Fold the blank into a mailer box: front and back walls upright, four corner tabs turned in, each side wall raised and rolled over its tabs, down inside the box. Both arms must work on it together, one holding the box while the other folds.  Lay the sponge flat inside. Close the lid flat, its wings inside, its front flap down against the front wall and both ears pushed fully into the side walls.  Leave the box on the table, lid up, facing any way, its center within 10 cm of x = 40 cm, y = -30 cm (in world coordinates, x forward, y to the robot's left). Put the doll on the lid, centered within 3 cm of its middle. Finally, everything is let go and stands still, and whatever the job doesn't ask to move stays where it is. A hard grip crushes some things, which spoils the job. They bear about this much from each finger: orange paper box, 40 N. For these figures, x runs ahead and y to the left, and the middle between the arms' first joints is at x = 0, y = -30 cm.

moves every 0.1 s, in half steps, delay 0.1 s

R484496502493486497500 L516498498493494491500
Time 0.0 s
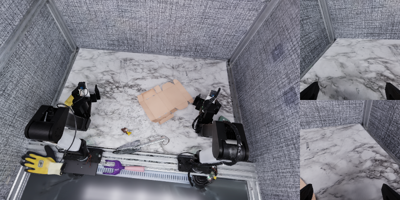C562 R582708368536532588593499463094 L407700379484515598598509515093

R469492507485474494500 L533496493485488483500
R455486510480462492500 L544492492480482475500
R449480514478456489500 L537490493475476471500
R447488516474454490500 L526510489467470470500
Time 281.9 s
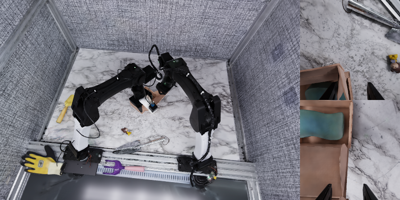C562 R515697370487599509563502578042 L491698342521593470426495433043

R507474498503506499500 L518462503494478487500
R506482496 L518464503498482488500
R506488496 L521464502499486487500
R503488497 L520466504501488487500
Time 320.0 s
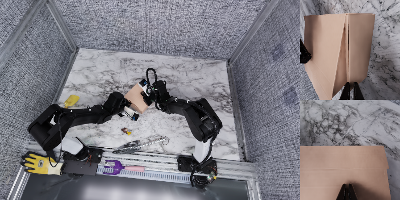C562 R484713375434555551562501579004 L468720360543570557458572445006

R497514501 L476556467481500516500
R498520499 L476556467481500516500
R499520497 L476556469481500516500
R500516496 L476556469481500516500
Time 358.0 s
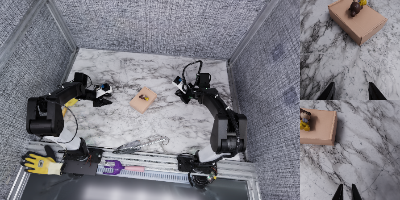C562 R535704372444571542555494583012 L441711363575565516523497403047

L505500498
L504500500
hold
hold
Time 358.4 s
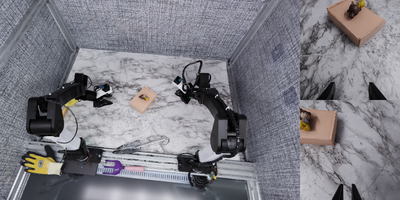C562 R535704372444571542555494583012 L442711362576563516522498402047

hold
hold
hold
hold
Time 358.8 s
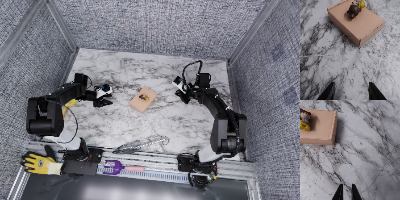C562 R535704372444571542555494583012 L442711362576563516522498402047

hold
hold
hold
hold
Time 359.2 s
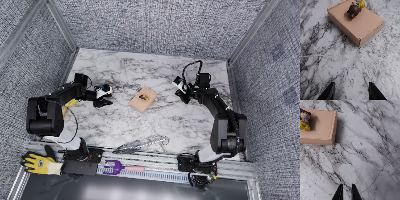C562 R535704372444571542555494583012 L442711362576563516522498402047

hold
hold
hold
hold
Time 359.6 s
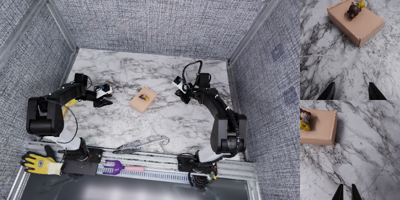C562 R535704372444571542555494583012 L442711362576563516522498402047

done
